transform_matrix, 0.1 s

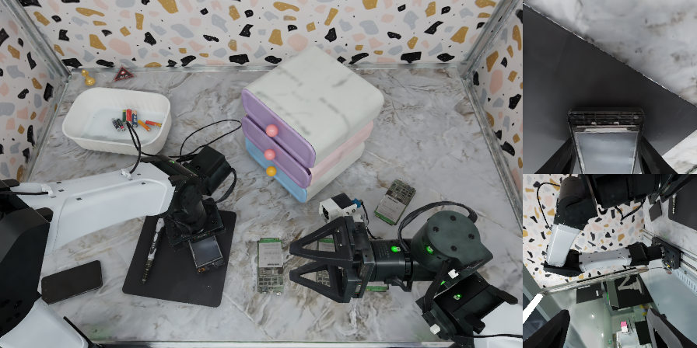R 134 -48 226, -3 100 -4, -25 -4 -97, 71. L 244 140 16, 1 0 -100, 40 -92 1, 56. Camera 7 -5 697, 50 3 -87, 3 -100 -2
right matrix: 0.967 -0.253 -0.032 0.134 0.022 -0.044 0.999 -0.048 -0.254 -0.966 -0.037 0.226; gripper: 0.071
left matrix: 0.918 0.397 0.014 0.244 0.397 -0.918 -0.001 0.140 0.012 0.007 -1.000 0.016; gripper: 0.056

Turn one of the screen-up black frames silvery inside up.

right gripper: 0.072
left matrix: 0.918 0.397 0.014 0.244 0.397 -0.918 -0.001 0.139 0.012 0.007 -1.000 0.018; gripper: 0.080
